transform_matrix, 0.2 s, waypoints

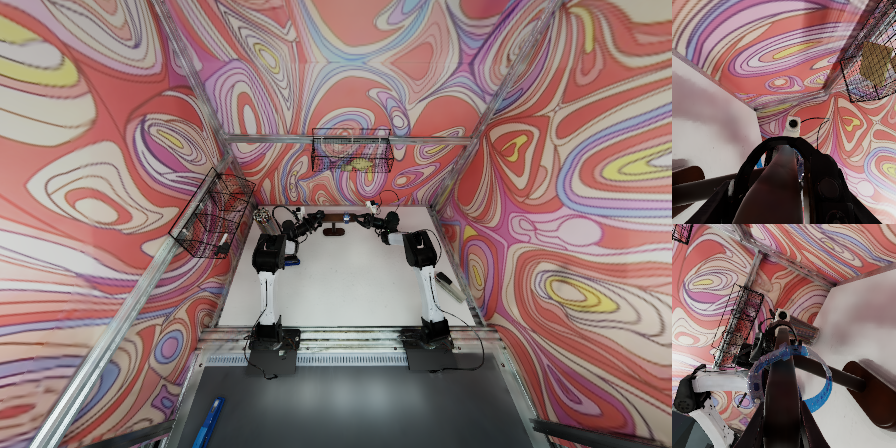R 528 -41 143, 19 98 9, 42 0 -91, 20. L 528 140 147, 58 -81 9, -23 -5 97, 64. Camera -108 64 896, 62 0 -78, 0 -100 0
right matrix: 0.884 0.425 0.193 0.528 -0.212 -0.002 0.977 -0.041 0.416 -0.905 0.089 0.143; gripper: 0.020
left matrix: 0.780 -0.234 0.580 0.528 0.585 -0.054 -0.809 0.140 0.221 0.971 0.095 0.147; gripper: 0.064

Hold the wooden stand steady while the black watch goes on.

right matrix: 0.885 0.419 0.201 0.526 -0.218 -0.007 0.976 -0.038 0.410 -0.908 0.085 0.143; gripper: 0.008
left matrix: 0.777 -0.229 0.586 0.530 0.588 -0.067 -0.806 0.142 0.224 0.971 0.083 0.142
